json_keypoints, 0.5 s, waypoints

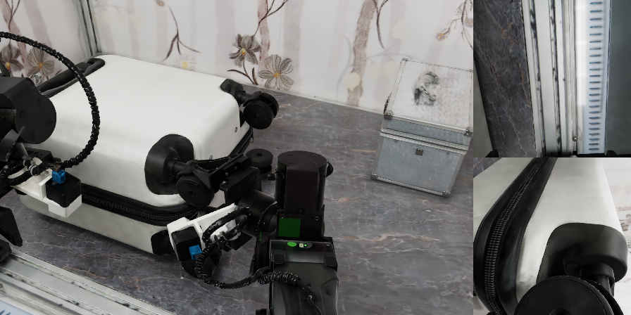R 149 -111 176, 31 94 -18, 10 15 98, 78. L 6 81 166, -1 -19 -98, -100 4 0, 70. Camera -301 -367 642, 72 32 -62, 41 -91 0
{"right": {"points": [112.3, -223.3, 197.3, 144.1, -118.6, 127.7, 154.0, -103.5, 224.3]}, "left": {"points": [7.6, 104.7, 283.3, -38.5, 83.3, 165.7, 51.1, 79.5, 165.4]}}

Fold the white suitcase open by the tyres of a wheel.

{"right": {"points": [112.3, -222.1, 201.1, 147.0, -115.2, 143.2, 153.8, -104.5, 221.9]}, "left": {"points": [7.2, 103.8, 283.6, -39.3, 82.4, 166.1, 51.1, 79.0, 165.7]}}
